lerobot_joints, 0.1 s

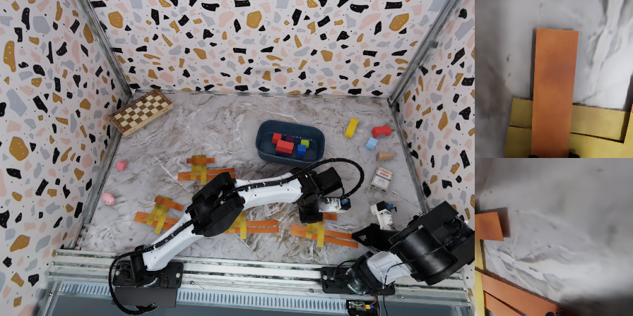R joints -58 82 24 -53 -35 -50, 131 -330 15, 33 55 -76, -12 -78 -62, 0. L joints -67 140 116 -48 7 22, 198 -202 18, 1 -33 -94, -100 -1 0, 17. Camera -143 18 893, 54 3 -84, 3 -100 -2
{"right_j1.pos": -57.9, "right_j2.pos": 82.3, "right_j3.pos": 24.1, "right_j4.pos": -52.6, "right_j5.pos": -35.3, "right_j6.pos": -49.9, "right_grip.pos": 0, "left_j1.pos": -66.8, "left_j2.pos": 139.9, "left_j3.pos": 115.6, "left_j4.pos": -47.5, "left_j5.pos": 7.1, "left_j6.pos": 21.7, "left_grip.pos": 18}

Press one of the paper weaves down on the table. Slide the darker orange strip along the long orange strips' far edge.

{"right_j1.pos": -57.3, "right_j2.pos": 83.3, "right_j3.pos": 23.2, "right_j4.pos": -49.5, "right_j5.pos": -34.0, "right_j6.pos": -50.5, "right_grip.pos": 0, "left_j1.pos": -66.8, "left_j2.pos": 139.8, "left_j3.pos": 116.1, "left_j4.pos": -48.5, "left_j5.pos": 7.3, "left_j6.pos": 21.6, "left_grip.pos": 13}
